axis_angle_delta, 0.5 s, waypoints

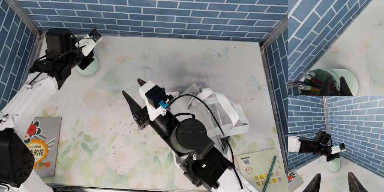R 322 31 362, 72 69 0, 69 -72 0, 45. L 562 232 178, 76 -20 -62, -56 -68 -47, 16. Camera 147 -1 796, 34 1 -94, 6 -100 1

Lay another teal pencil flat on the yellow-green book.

right position: 0.0 0.0 0.0; gripper: 4.6
left position: 0.0 0.1 -0.1; rotation: -0.67 -0.37 0.65 0.2; gripper: 1.6
